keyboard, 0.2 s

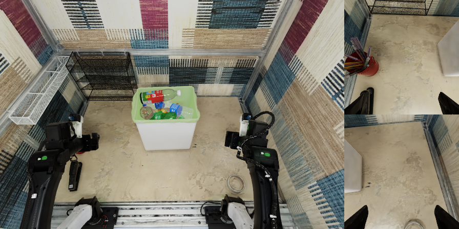R 293 653 377, 9 72 69, 99 0 -13, 89. L -371 641 367, -3 70 71, 100 -1 6, 92. Camera 914, 0 79 61, 100 0 0

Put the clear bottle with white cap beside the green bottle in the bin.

L> r1
